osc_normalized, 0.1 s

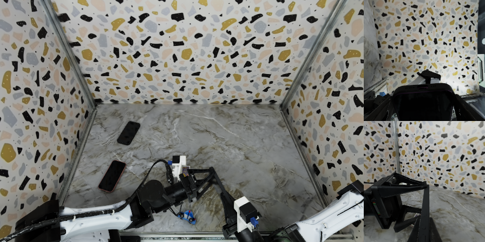R 75 -73 308, 92 40 2, 40 -91 7, 9. L 144 -35 285, 39 -91 13, -8 10 99, 75. Camera -138 62 889, 65 -1 -76, 0 -100 1

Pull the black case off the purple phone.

[0.000, 0.003, -0.001, 0.000, 0.000, 0.000, 1.00, -0.002, 0.007, -0.003, 0.001, 0.001, 0.007, -0.38]
